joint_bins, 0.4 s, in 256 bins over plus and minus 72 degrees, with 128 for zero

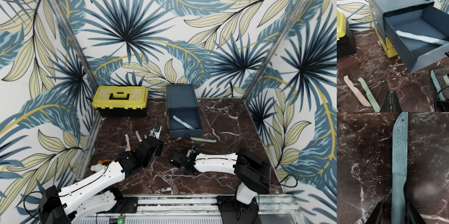R joints 63 100 52 -38 23 78, 194 -71 17, 37 -10 -92, -28 -96 -1, 34. L joints -50 59 43 -18 -26 -15, 265 98 211, 80 -31 -51, -37 -93 -1, 4. Camera -105 59 902, 62 -2 -78, -1 -100 1

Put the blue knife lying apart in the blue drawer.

128 128 128 128 128 128 90 128 128 128 128 128 128 11
